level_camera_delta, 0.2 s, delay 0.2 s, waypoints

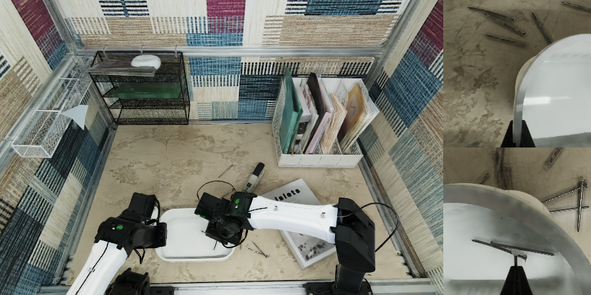R -7 793 269, -21 97 7, 92 22 -31, 2. L -195 785 265, 14 95 28, 99 -15 2, 4. Camera 886, 0 78 62, 100 0 0

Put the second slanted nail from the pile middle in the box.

R510444531500515498515 L501500500501500500496
